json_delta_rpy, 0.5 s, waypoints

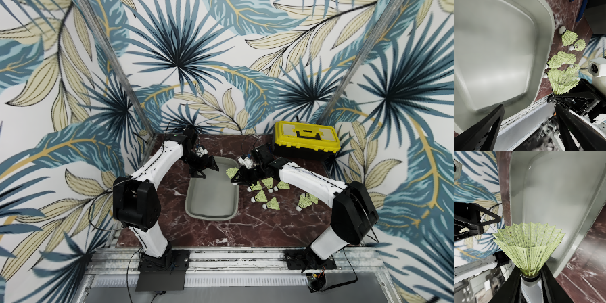R 293 9 149, 1 75 -66, 5 -66 -75, 27. L 327 123 171, -6 -59 -80, 12 -80 58, 79. Camera -43 58 798, 62 -2 -78, -1 -100 2

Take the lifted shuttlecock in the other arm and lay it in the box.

{"right": {"position": {"x": -3.3, "y": 2.7, "z": 16.6}, "rotation": {"roll": 2.3, "pitch": -1.8, "yaw": 0.9}, "grip": 0.13}, "left": {"position": {"x": 7.9, "y": -41.1, "z": 30.1}, "rotation": {"roll": -14.1, "pitch": 1.0, "yaw": -0.9}, "grip": 0.84}}
